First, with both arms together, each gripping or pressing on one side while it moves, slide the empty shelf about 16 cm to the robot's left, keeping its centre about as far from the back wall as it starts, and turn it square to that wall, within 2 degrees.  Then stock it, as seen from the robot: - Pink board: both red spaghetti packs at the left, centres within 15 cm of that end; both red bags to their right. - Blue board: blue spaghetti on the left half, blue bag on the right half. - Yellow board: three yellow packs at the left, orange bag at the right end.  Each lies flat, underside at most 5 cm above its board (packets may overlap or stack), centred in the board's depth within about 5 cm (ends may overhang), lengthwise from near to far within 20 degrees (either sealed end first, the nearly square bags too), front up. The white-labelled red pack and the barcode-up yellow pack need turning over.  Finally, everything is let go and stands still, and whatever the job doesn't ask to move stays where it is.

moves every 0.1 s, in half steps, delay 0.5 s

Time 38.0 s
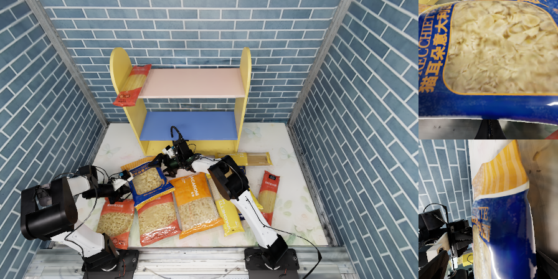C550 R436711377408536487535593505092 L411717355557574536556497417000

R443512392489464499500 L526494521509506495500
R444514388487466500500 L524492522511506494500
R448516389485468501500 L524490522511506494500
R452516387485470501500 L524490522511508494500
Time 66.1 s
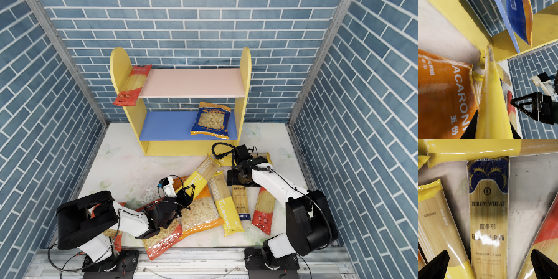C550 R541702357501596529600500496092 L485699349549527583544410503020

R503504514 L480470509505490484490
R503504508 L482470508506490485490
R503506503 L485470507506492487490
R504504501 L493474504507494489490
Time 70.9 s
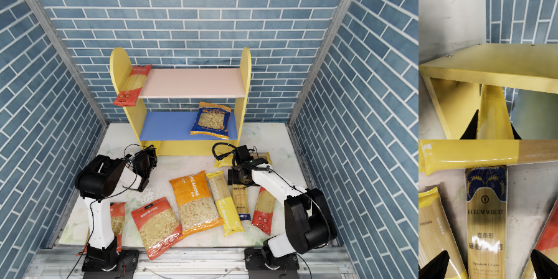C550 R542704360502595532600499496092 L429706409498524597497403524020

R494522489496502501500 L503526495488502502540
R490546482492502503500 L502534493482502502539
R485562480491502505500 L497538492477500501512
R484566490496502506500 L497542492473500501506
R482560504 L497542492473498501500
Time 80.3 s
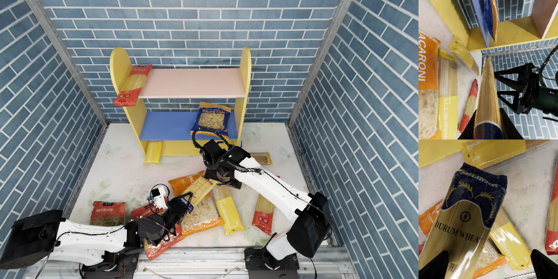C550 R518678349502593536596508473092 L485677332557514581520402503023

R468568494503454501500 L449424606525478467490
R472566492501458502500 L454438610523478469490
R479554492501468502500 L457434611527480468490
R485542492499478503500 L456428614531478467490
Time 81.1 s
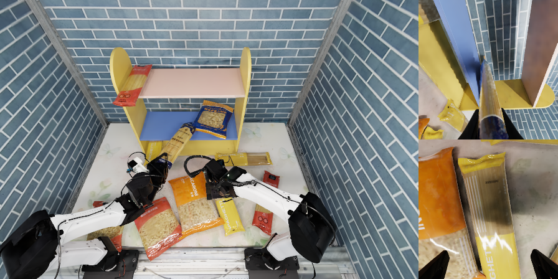C550 R518699344498594533599498514092 L459667370520508598511401506023

R499528490494494500500 L485468583525492473490
R499524490496496499500 L489484575520494477490
R498516494 L491496562515496480490
R499510498 L494510552510496484490
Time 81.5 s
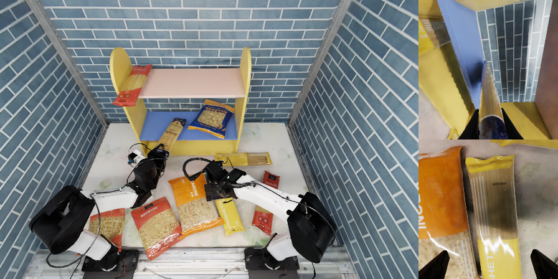C550 R517700344495594535598498519092 L451674387506511599510401510023

R499508498 L494518540504498488490
R501508497 L496526531501500491490
R501508497 L495528523498500494490
R502504499 L494530519
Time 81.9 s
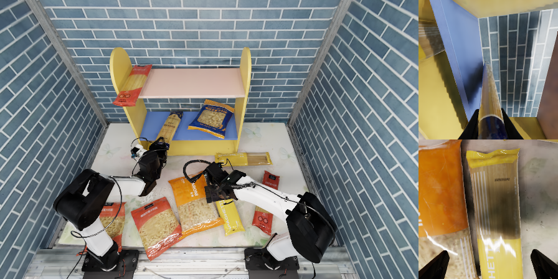C550 R517703343494594533598499521092 L449678400501508600505400508023

L494526515
L494524513
L495522510
L495522510494500500490
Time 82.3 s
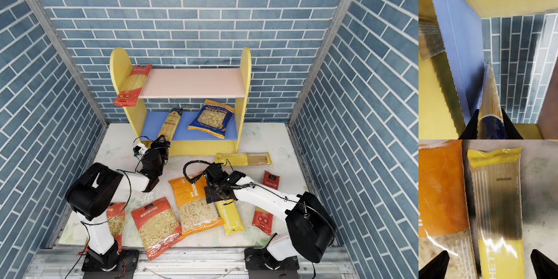C550 R516703343494594533598499521092 L449680404500506600501400506023

L495522510494500500490
L494522508494500500490
L496520506494500502490
L496518501494500502490
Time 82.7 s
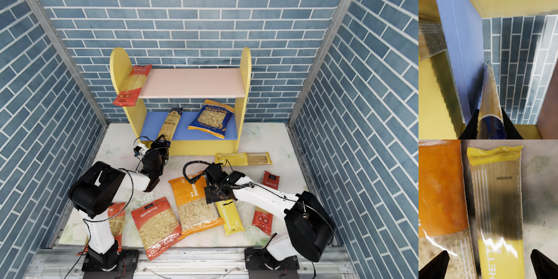C550 R516704343494594533598499521092 L449681405499505600499400505023

L500518500494500502490
L499516498495498504490
L497516499495498504490
R504512501496496499500 L499516498495500504540
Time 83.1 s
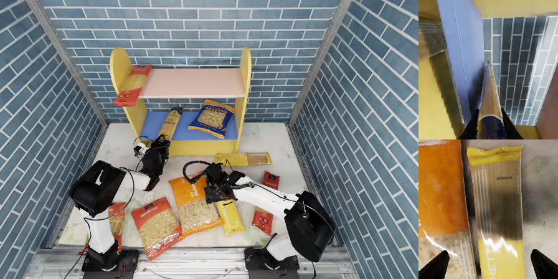C550 R516704343494594533598499521092 L448681406500505600498400505023

R508522504494490500500 L499516498495500504540
R513544508489486499500 L499512498495500504532
R520562515490486501500 L501496497
R513568513494490502500 L501494489
R501566510499494503500 L499494484
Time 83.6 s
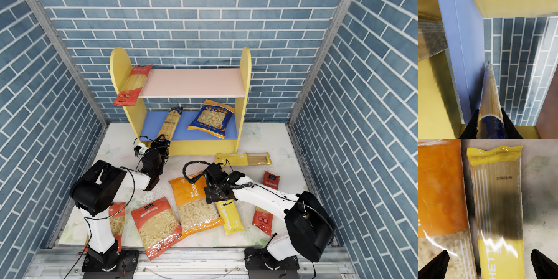C550 R516704343494594533598499522092 L448682407500505600497400505027

R491548511502496506500 L499494466
R492546509 L499494454501498497500
R496546501 L498484444505498496500
R498544494 L504466442511500494500
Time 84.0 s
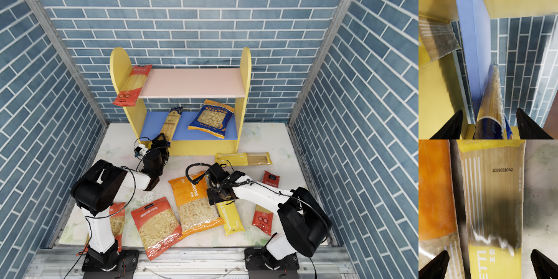C550 R520711343495596526597498525092 L448685407500509600500400509063

R499540490494498500500 L504466442511500494500
R497532491494496500500 L502466442510498492500
R492518494 L502466442510498492500
R493518492 L501468441510498492500
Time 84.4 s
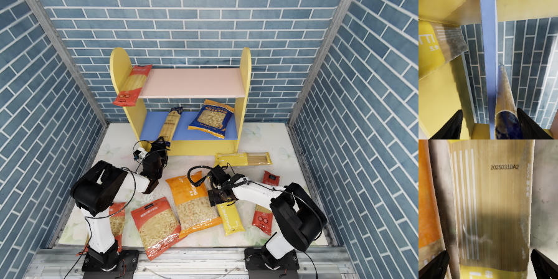C550 R520717345494596528596499526092 L446689403498513599502401513063

R495516491494498502460 L499472435510498492500
R497514491494498502460 L498474431510498492500
R503512491495498497460 L500474424508500493500
R503512491495498497460 L503474421508500493500
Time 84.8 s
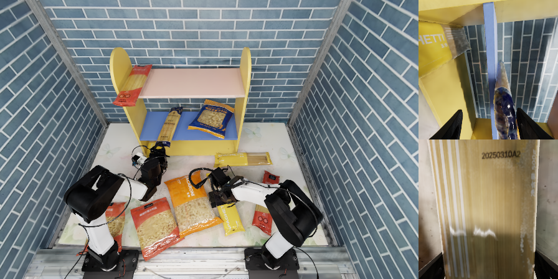C550 R521721345496596528597497526091 L447688395498513599503401513063

R505510490495498497460 L518476420508506491511
R505510490495498497460 L532482420504512492511
R512508492495498497490 L549488420501520491506
R518506492494496496490 L560494421497524492500
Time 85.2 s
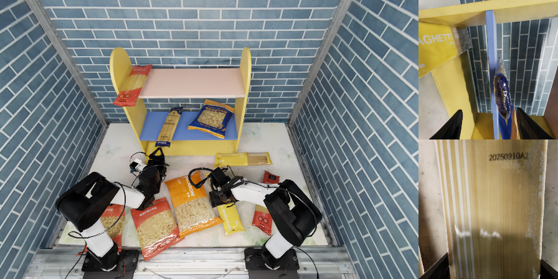C550 R520721345493596527597500526079 L447688386498513599504401513063

R527498491492496496490 L564504420494528494500
R537490490492496494490 L563512418491528497500
R539456489491498492490 L556516416489528499500
R537422490493502492490 L553516413488528502500
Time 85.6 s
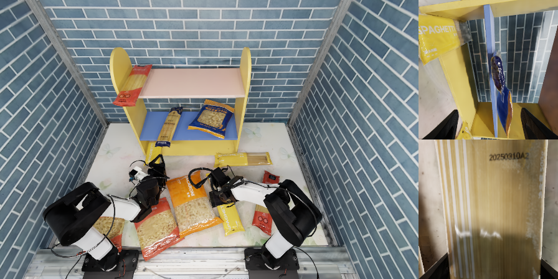C550 R520721345493596527597500526079 L452686374504511599504401511073

R521388499497514497490 L544514412488526502500
R502366518503522503490 L541512408488526502500
R488374540507544508490 L537510410489524499500
R485396545503562509490 L538510412490522501500
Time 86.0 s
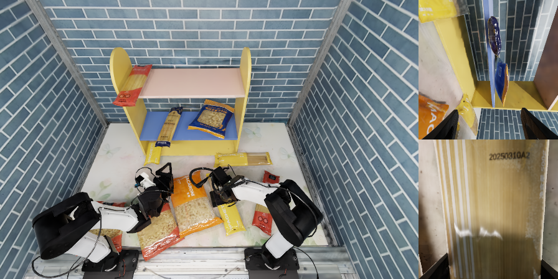C550 R521721345493597525596500528079 L464685362521512597505401512074

R490426541496578508490 L541510419491518499500
R492448539491586503490 L543508427493514498500
R494458540488588502490 L549506437494510496500
R495456542488588502490 L558500445496508493500
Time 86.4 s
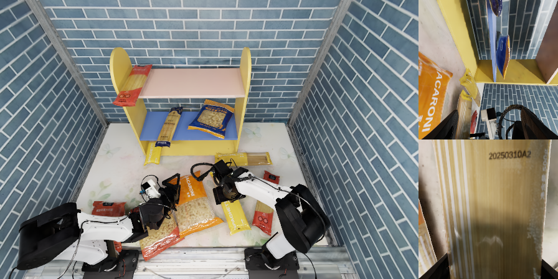C550 R524709344497598519597498523079 L474684348537515592507401514074

R496456539492580501490 L557504456496504495500
R499460534492572501490 L551506462497504497500
R501470523496550499490 L534508474
R506478513496534499490 L520508483497500497500
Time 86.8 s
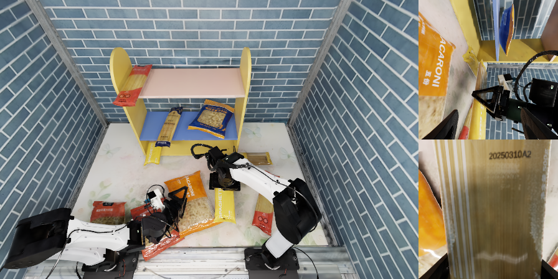C550 R520700350501599516599501490079 L482685334549518585510402515074

R509480503498520501490 L507504489
R508476504500512500490 L504496492498498494500
R506474506503508501490 L504494494498498494500
R503474508503506503490 L504494494498498494500
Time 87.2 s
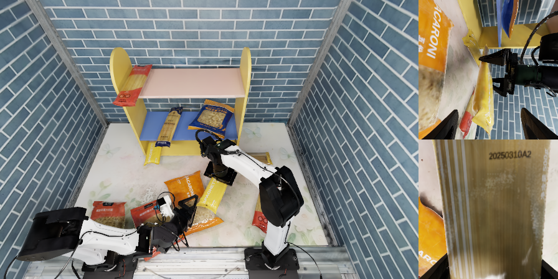C550 R516698357506599509590499456079 L492686327554520582512402516074

R503474508505506503490 L503496495
R503474508505506503490 L501498496
R503476508505504503490 L501498496
R504482505
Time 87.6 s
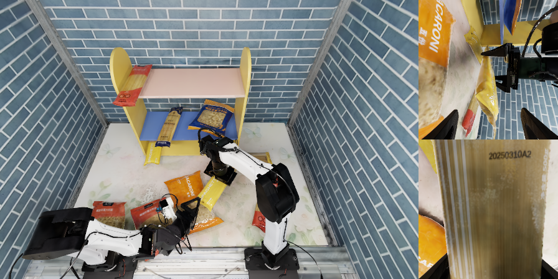C550 R517698357508600506585496448079 L493688326554521582513402516074

R503486501
R502490499
R500490500
R501490502
